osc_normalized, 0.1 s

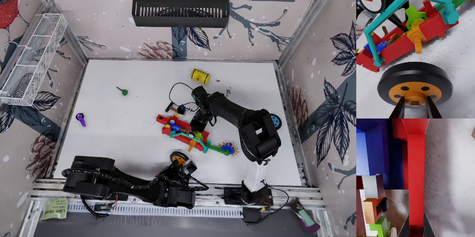R 293 -74 32, -8 31 -95, 89 -40 -21, 12. L 114 -4 60, 83 -20 -53, -50 -69 -53, 25. Camera -100 -22 908, 45 3 -89, 4 -100 -1

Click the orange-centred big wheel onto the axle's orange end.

[0.000, 0.000, 0.000, 0.000, 0.000, 0.000, 1.00, 0.005, -0.012, -0.008, -0.008, -0.015, 0.002, 1.00]
